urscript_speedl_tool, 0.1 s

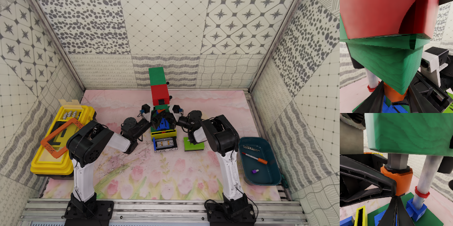R -43 749 558, -93 -7 37, 37 -8 93, 2. L -52 703 551, 68 -12 73, 73 0 -68, 41. Camera 883, 0 80 60, 100 0 0

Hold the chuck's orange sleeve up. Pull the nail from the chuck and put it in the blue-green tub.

speedl(in_tool([0.000, 0.000, 0.000, 0.00, -0.01, -0.05]), a=5) # right
rq_move(255) # right
speedl(in_tool([-0.027, -0.001, -0.003, 0.00, -0.10, -0.01]), a=5) # left
rq_move(255) # left
